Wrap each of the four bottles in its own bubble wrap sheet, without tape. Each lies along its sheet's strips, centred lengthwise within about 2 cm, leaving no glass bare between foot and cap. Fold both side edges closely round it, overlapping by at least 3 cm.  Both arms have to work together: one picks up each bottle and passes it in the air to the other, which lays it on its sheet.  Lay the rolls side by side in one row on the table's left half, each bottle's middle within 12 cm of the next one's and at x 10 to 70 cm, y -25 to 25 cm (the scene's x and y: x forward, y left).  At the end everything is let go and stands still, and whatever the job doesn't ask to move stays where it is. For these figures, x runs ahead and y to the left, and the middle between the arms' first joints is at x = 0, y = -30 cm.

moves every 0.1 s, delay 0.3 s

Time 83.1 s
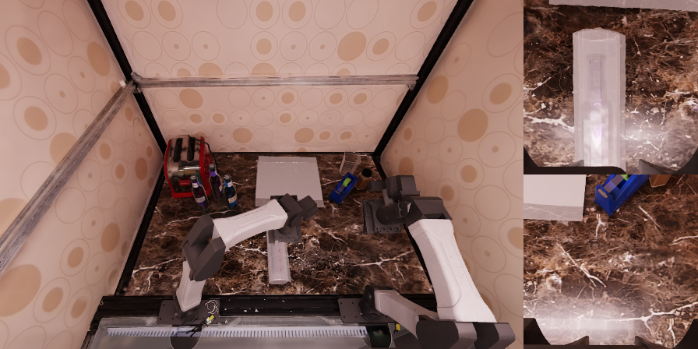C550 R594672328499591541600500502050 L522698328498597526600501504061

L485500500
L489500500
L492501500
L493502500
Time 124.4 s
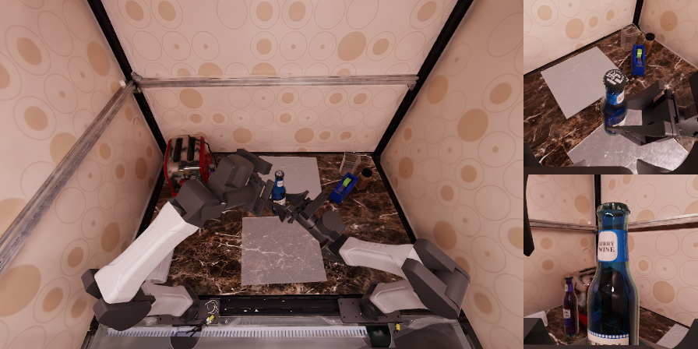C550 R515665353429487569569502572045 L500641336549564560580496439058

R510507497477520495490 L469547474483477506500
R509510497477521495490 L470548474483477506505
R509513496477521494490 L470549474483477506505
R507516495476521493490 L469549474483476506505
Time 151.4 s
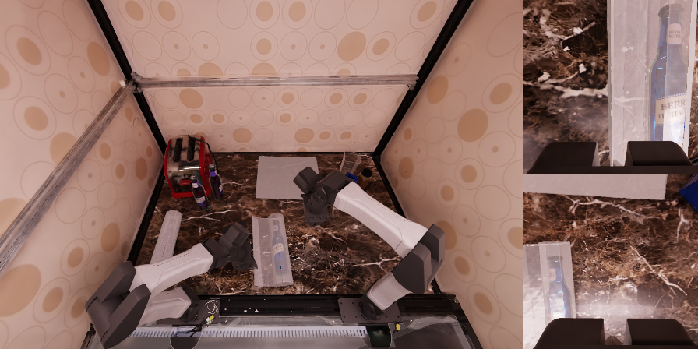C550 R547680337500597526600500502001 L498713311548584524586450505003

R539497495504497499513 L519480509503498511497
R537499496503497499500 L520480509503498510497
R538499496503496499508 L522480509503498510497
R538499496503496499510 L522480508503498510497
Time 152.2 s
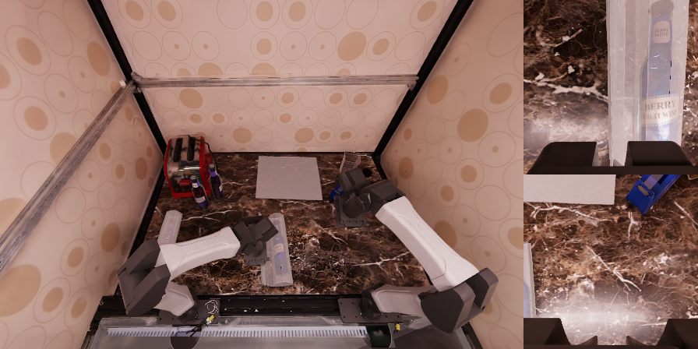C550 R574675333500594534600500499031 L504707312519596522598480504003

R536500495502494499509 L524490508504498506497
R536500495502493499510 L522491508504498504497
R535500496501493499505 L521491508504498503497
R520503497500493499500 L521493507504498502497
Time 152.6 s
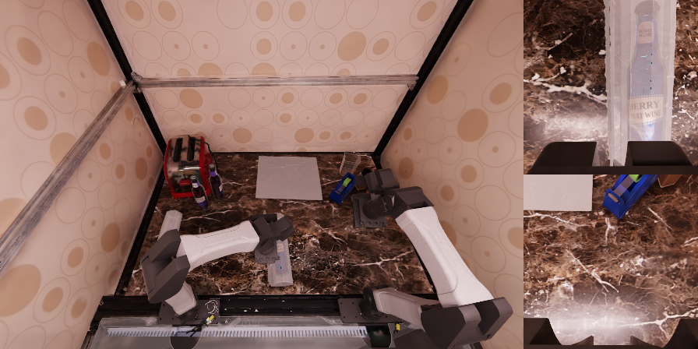C550 R587672332500592539600501498042 L509704312506597522600493503003

R506505499499493500500 L522494507504498502497
R498506499498494500500 L523495507504499502497
R499506499498497500500 L523495508504499502497
R499506499498498500500 L519494507504499500497
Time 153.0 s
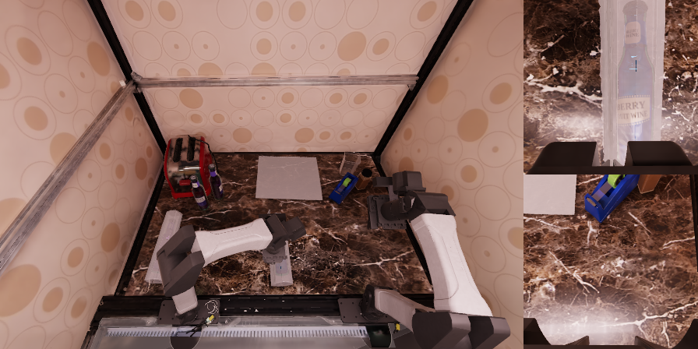C550 R598671331500591542600500499050 L513704313500598522600500503003

R499506499 L514494507504498499497
R499505500 L512493506503498498514
R500503501 L513492506503498498507
R500502501 L514492506503498498516
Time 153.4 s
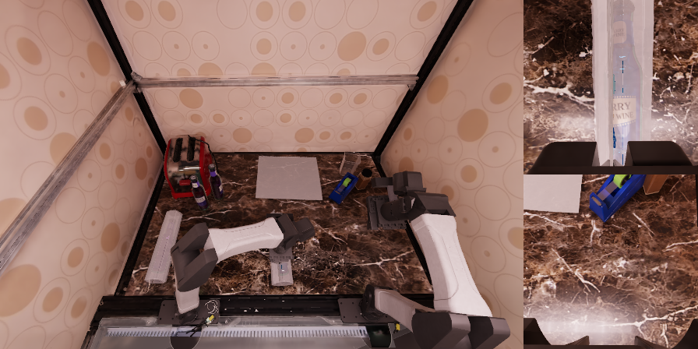C550 R598671331499591542600500503050 L517704313496598522600504502003

R500502501 L515493504503498498505
R500502501 L515493503502498498517
L515494501502499498508
L520494501501499500505
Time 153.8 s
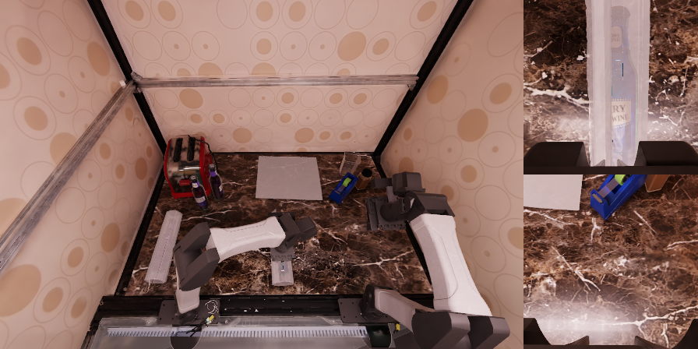C550 R598672331499591541600500503050 L519704314496597523600504503017

L526495501501499502500
L531497502501498502500
L532497502502498502500
L534497502502498502500
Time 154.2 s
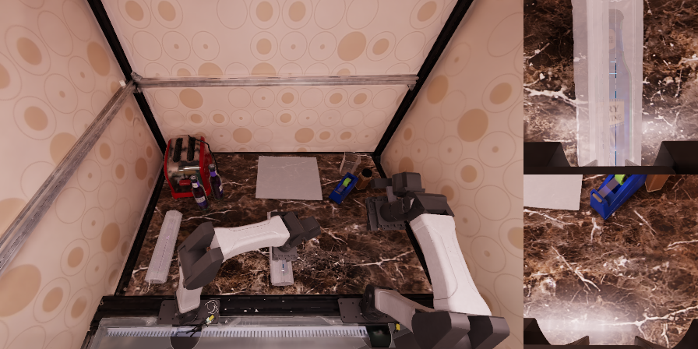C550 R598672331499591541600500503050 L521703315494597523600506502030

L536498503502498501500
L538497503502498494493
L536496502503498489493
L527486501502498488500
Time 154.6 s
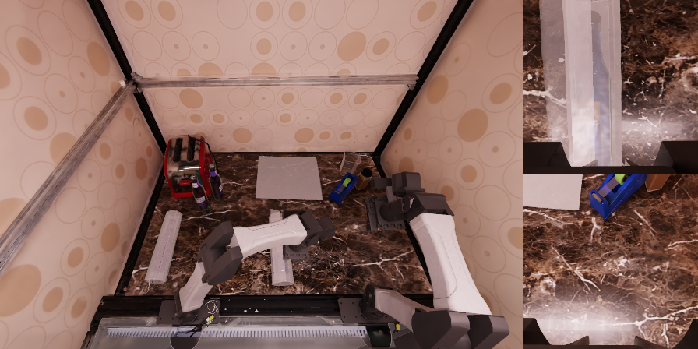C550 R598672331499591541600500504050 L529703315488597523599512502030

L521480499501498490500
L516476498500498491500
L514475497500498492500
L511476496500498493500
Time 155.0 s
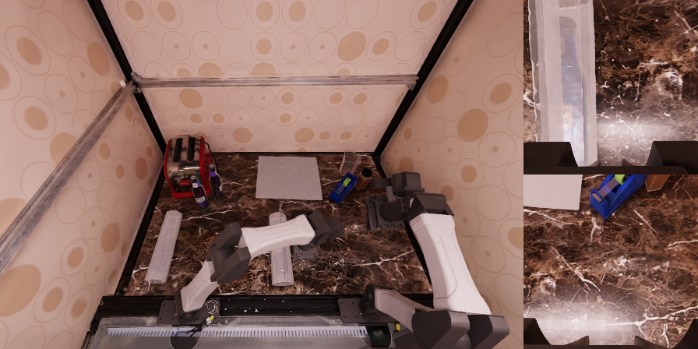C550 R598672331499591541600500504050 L537703316493597525600507502023

L511476496500498492500
L510476496500499492500
L510474496500499492500
L510471497500499492500
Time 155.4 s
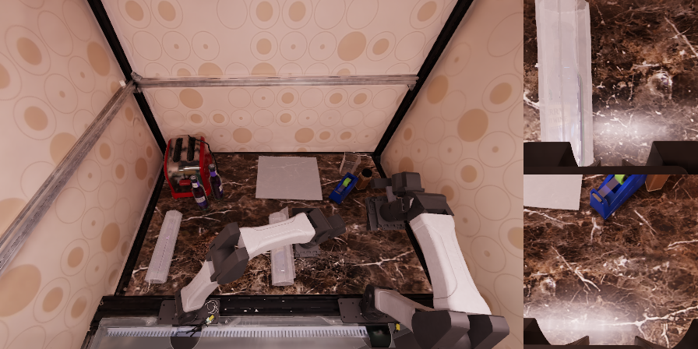C550 R598672331499591541600500504050 L538700317495597525600504503023

L511471497500499492500
L510475497500499492500
L509479497501499492500
L508481497500499493500
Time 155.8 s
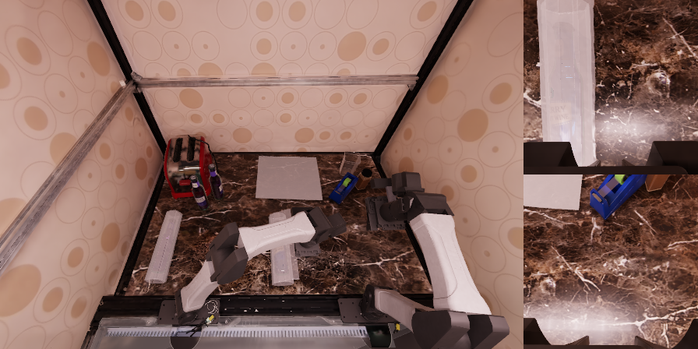C550 R598672331499591541600500504050 L538698316495597525600504503023

L508481497500499493500
L508481497500499493500
L507482498501499494500
L506485499501499495500
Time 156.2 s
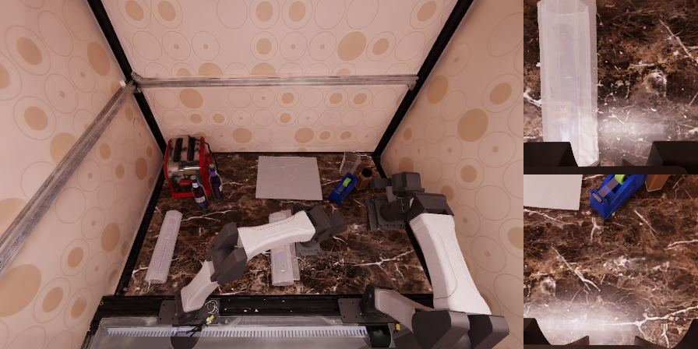C550 R598672331499591541600500504050 L539697316496597524600503503023

L503492498
L501500498
L499503498
L499503499
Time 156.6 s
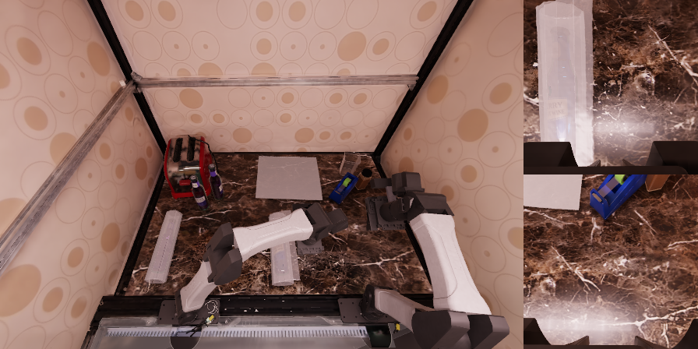C550 R598672331499591541600500504050 L541692316502597525600497504023

L499503500
L499503500
L500503500
L499503500
L500503500
L499503500
L499503500
L488504510500500502490
L476505519500500503490
L472505521500500503500
L467502527500500503495
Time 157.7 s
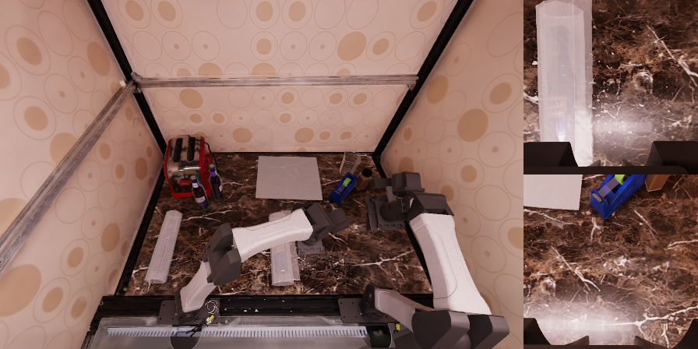C550 R598672331499591541600500504050 L541692316502597525600496504019

L465499529501501502492
L470499524
L477508518500502502496
L483518514500503502500
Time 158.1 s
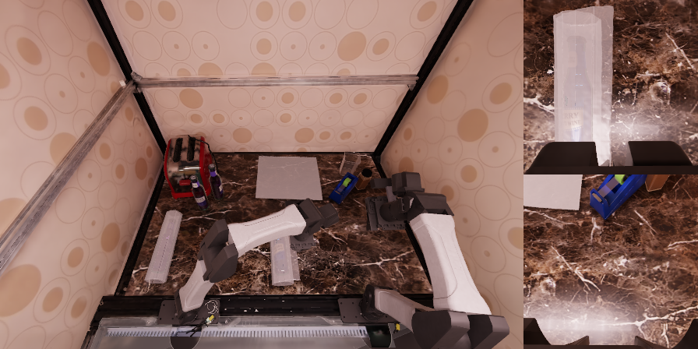C550 R598672331499591541600500504050 L533694321499597524600500506003

L490527509500502502500
L493531505
L499527504
L502525502499501503500
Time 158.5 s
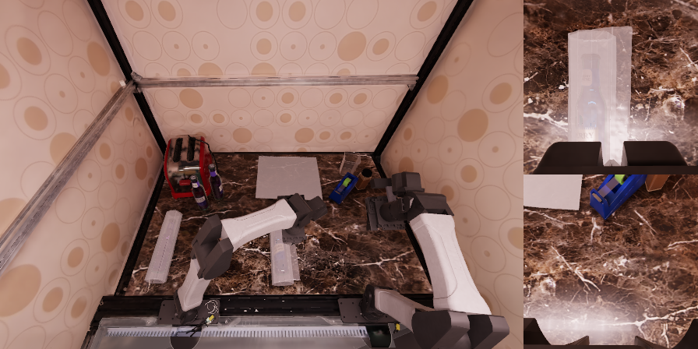C550 R598672331499591541600500504050 L528697327498597525600500505000

L504525502499501503500
L503530503498500504500
L501529502498500504500
L499528501498500504500
